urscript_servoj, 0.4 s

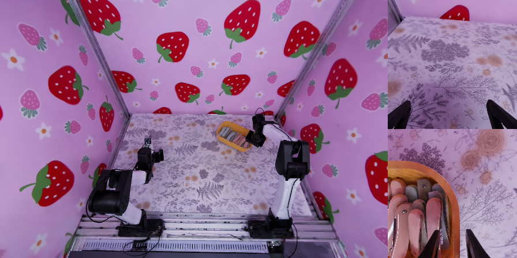R joints 1 121 94 -50 6 33, 464 -312 61, 28 -11 -95, -54 -84 -6, 32. L joints -2 90 25 36 -6 -4, 390 305 80, 87 7 -48, 8 -100 1, 92. Camera -104 52 895, 63 1 -78, 1 -100 0
servoj([0.0212, 2.1145, 1.6338, -0.8747, 0.1099, 0.5772]) # right
rq_move(167) # right
servoj([-0.0379, 1.5719, 0.4359, 0.6353, -0.1070, -0.0611]) # left
rq_move(0) # left

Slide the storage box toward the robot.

servoj([0.0179, 2.1146, 1.6196, -0.8636, 0.1073, 0.5643]) # right
rq_move(255) # right
